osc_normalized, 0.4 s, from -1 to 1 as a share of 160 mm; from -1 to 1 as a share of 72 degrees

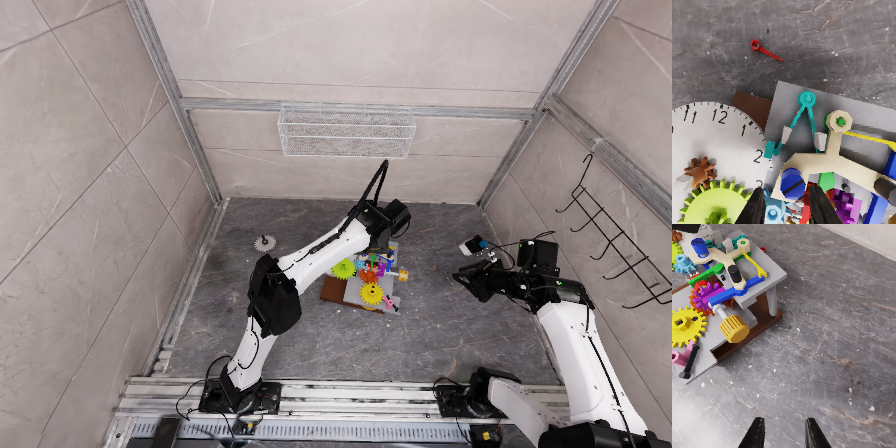R 258 -262 224, 58 46 -68, 62 -78 0, 26. L 360 -14 204, 50 2 -87, 3 -100 0, 28. Camera -119 83 849, 65 -1 -76, 1 -100 3

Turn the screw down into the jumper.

[0.000, 0.000, 0.000, 0.000, 0.000, 0.000, 0.44, -0.006, -0.010, 0.001, -0.003, -0.008, -0.026, 0.41]
